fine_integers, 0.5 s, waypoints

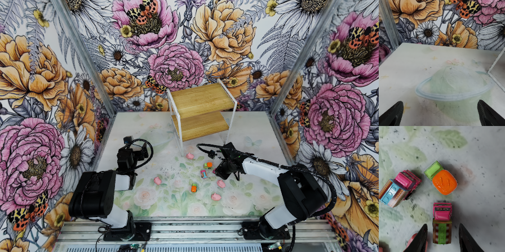R 274 -129 40, 25 28 -93, 75 -66 1, 43. L 389 319 119, 96 4 -27, 6 -100 7, 90. Camera -126 42 893, 64 -1 -77, -1 -100 1
27400,-12930,4046,-26830,-12142,-5231,4270,38852,31898,11881,24824,1388,18834,9000

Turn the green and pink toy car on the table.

27360,-12903,3395,-26911,-11926,-5270,2691,38856,31898,11893,24819,1387,18839,9000
